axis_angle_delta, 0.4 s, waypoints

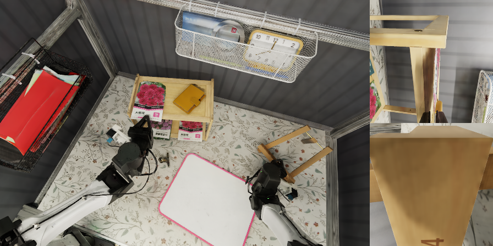R 507 -321 46, 78 -45 -43, -33 28 -90, 19. L 459 214 225, 97 19 -15, 15 3 99, 4. Camera 232 -1 807, 40 13 -91, 30 -95 0

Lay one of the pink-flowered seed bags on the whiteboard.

right position: -0.3 0.6 0.1; rotation: -0.07 0.20 0.98 3.3; gripper: 0.6
left position: 0.1 0.1 0.2; rotation: 0.79 -0.21 -0.57 1.3; gripper: 0.0
